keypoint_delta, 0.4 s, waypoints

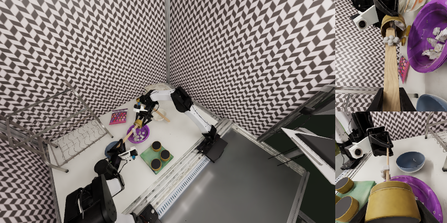R -192 638 425, -45 27 -85, -81 27 52, 62. L -276 631 285, 3 9 100, 19 98 -9, 19. Camera 765, 0 77 64, 100 0 0

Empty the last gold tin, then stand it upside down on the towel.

R500500500467511521533489479 L502488505493482501500520498
